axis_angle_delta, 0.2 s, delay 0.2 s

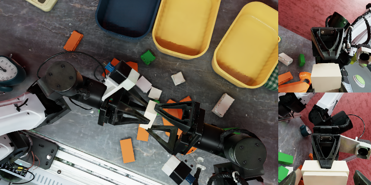R 192 -13 195, -3 100 1, 49 1 87, 81. L 196 12 193, 0 -100 0, -86 0 51, 31. Camera 154 22 743, 14 4 -99, 36 -93 2

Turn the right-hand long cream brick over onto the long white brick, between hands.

right position: 0.4 0.8 -0.3; rotation: -0.17 0.52 -0.84 1.9; gripper: 8.2
left position: 0.0 0.0 -0.1; rotation: 0.54 0.84 0.00 0.2; gripper: 0.0
